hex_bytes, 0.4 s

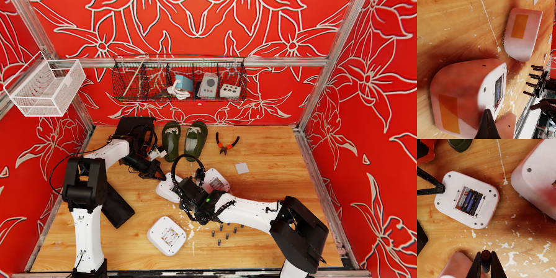R -71 777 387, -31 79 53, 93 37 0, 9. L -190 807 495, 70 70 -14, 64 -71 -30, 0. Camera 873, 0 75 67, 100 0 0

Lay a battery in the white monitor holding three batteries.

9C26CE97D7D652DA46FFF800800800800800800FFF
